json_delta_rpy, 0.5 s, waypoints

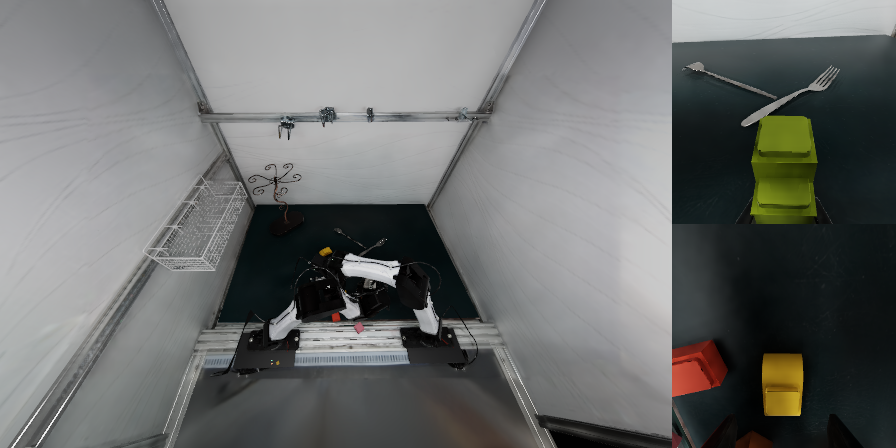R 180 51 63, 0 -1 -100, 100 -5 0, 55. L 252 -101 44, 95 -17 -26, -17 -99 0, 31. Camera -133 65 886, 64 -1 -77, -2 -100 0

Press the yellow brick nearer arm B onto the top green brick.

{"right": {"position": {"x": -0.6, "y": -1.4, "z": -40.9}, "rotation": {"roll": 0.4, "pitch": 0.1, "yaw": -0.1}, "grip": 0.60}, "left": {"position": {"x": -0.1, "y": 0.0, "z": 0.0}, "rotation": {"roll": 0.1, "pitch": 0.1, "yaw": 0.0}, "grip": 0.00}}
